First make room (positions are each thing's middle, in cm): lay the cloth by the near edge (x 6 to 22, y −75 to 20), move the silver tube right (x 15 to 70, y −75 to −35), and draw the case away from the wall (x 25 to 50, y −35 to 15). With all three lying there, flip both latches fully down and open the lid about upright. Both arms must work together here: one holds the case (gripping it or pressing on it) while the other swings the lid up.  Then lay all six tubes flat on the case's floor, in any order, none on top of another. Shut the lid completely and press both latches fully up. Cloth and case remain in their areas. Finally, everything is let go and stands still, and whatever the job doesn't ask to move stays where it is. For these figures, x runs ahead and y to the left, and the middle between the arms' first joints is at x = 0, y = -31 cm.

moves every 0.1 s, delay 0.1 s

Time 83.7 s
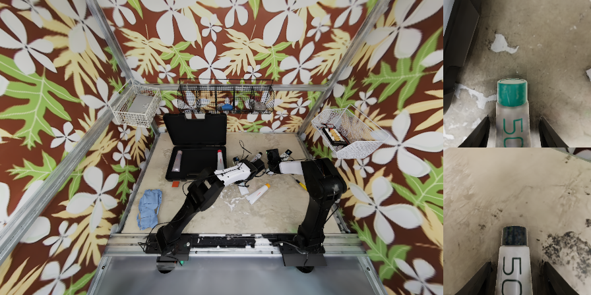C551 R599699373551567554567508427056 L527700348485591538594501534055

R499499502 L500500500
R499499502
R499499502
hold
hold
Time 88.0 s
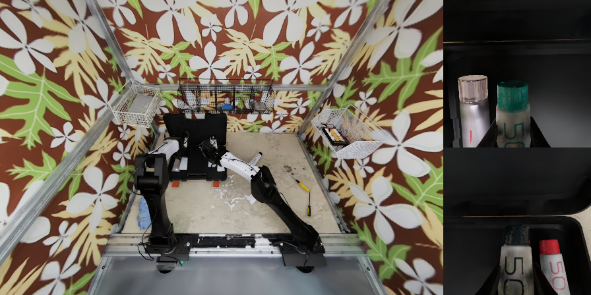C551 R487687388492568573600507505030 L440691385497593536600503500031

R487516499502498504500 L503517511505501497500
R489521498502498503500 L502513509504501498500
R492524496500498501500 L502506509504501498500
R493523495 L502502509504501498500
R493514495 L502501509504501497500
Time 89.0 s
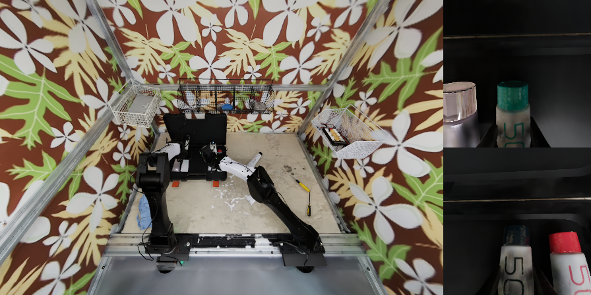C551 R486697388491567574600507506030 L441698386498593538600502499031

R493500496 L501498504
R495499497 L501498501
R497499499 L501499500
hold
hold
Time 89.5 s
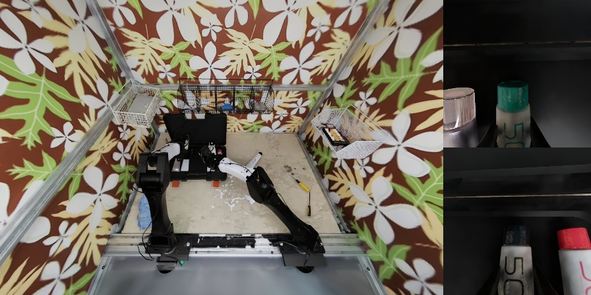C551 R484697386489567574599508507030 L441698387500592540600501499031

hold
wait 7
R500498500500500500515
R500498499500500499515
R503489497499500499510 L500500498499500500514
R506479494 L500501496498500500514
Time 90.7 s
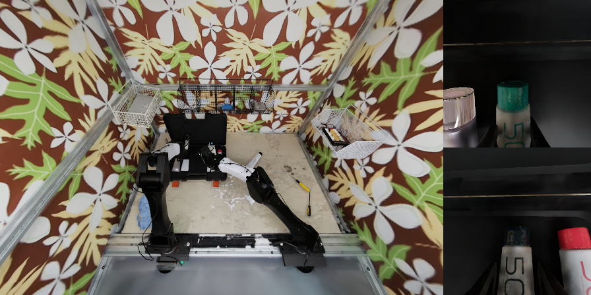C551 R484697386489567573599509508043 L441698387500592540600501499033

R511460490 L500492494497500500509
R514441486 L500482491496500500500
R518424485 L501462492496500500500
R520418485501500503500 L502441497
R539440480498499502500 L512424505504502499512
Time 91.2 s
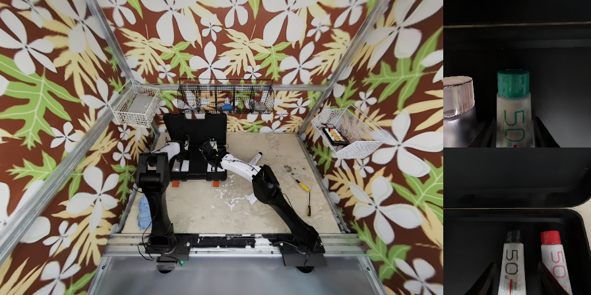C551 R487682384488566574599509507044 L441696384500594533600501499044

R556465475495499500500 L522417509508503498512
R574488469491499498500 L551439507511508496507
R581493472491500498500 L577463503512512494500
R583493471492499499500 L592486497510514493500
R580490469492498500500 L595495497510514492500
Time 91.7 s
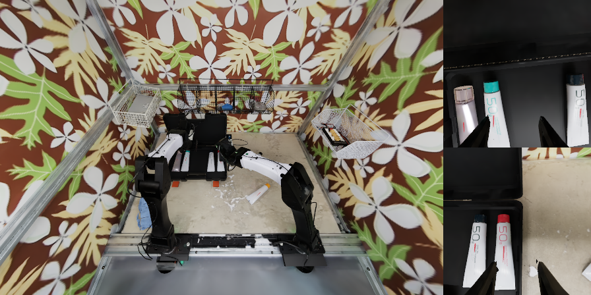C551 R513672372491574567600507505044 L457675387505590543599500488055

R578491468492497500500 L589495500511513491500
R577494467492497500500 L586493503512512491500
R578499465491497499500 L586494504512511490500
R578503462490496498500 L586499504511511491500
R578505460489495498500 L588507503509512491500
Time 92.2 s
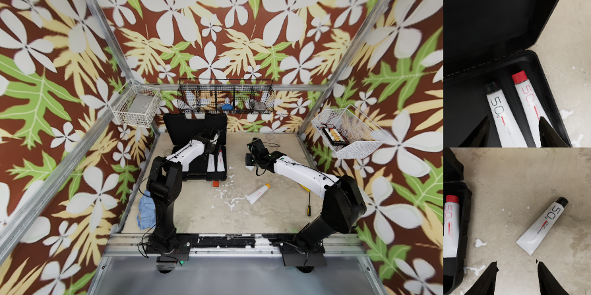C551 R548668360493580560600507502044 L494675384523584549594495466055

R577508458488495497500 L588510504509512492500
R567509460488495497500 L589507506510512491500
R556510463489495498500 L589502507511512491500
R535510471491494499500 L589501507511513491500
R522509477493495499500 L588502506510513491500
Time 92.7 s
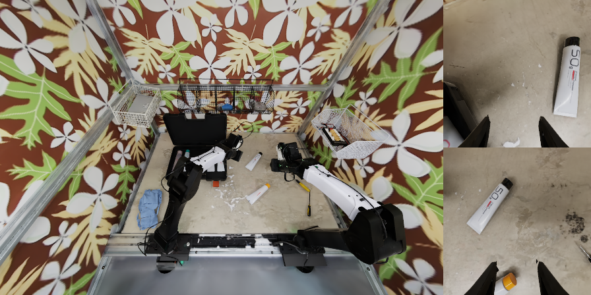C551 R579668350497584554600505498044 L529682381538578549584493447055

R507508483494495500500 L577503506509511492500
R501507486495496500500 L567503506507510493500
R500507488496497500500 L547499507506507494500
R501506489496498500500 L532495508505505495500
R501506489496499500500 L516496505503502497500
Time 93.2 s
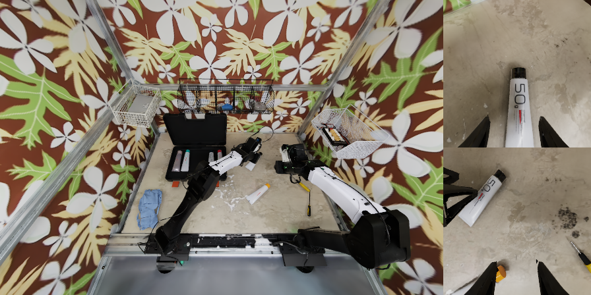C551 R582668347496586552600504502044 L557685381551570549575492434055

R501505490496499501500 L508497506502501498500
R501505491497499501500 L505500504
R500503493 L504501504
R500502496 L504502503
L503502502
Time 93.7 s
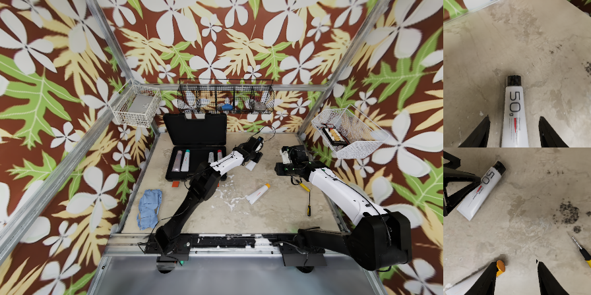C551 R582670345495587549600505503044 L559683382553569550574491434055

L503502502
L502501501
L502499501
hold
L501498501
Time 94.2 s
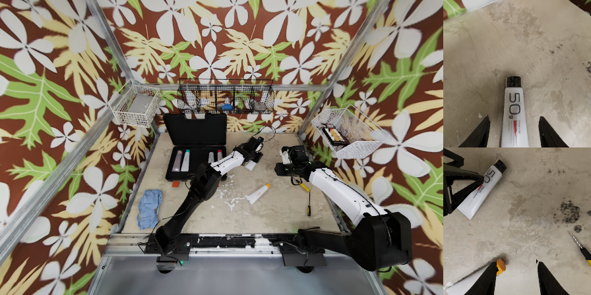C551 R582670344494587549600505503044 L560684383553569550574491433055

hold
hold
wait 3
L504511502
L507521505
L510531508
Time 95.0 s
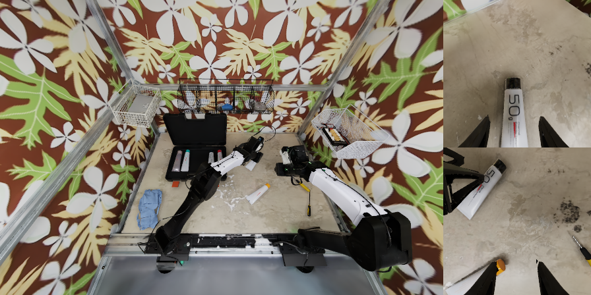C551 R582670344494587549600505503044 L560685383553568550574491433055

L511536510
L510529509
L508520509
L506507507
L506499506503500498500
